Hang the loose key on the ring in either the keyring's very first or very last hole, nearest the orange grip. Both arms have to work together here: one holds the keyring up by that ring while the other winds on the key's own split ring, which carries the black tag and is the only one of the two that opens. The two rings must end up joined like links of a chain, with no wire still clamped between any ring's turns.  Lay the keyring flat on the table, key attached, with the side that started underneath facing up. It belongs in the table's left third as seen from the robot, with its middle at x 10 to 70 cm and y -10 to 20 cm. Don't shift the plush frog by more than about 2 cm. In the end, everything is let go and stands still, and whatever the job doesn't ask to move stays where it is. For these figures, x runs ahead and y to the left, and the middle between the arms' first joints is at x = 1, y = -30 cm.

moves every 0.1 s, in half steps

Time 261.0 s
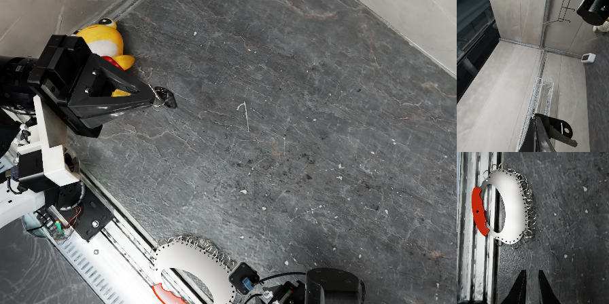C574 R508658234464589530567502574013 L474588290597484482512597478002

R469516452509464511500
R469514455507466513500
R467518451504466513500
R473514459501474510500
R474512463501476510500
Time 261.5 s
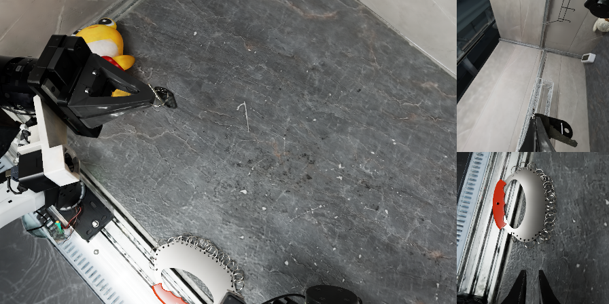C574 R505659228456586527553500585013 L474588290597484482512597478002

R477514463501480510500
R477516461499480510500
R479514462499482510500
R479512465499484510500
R479514465499484510500
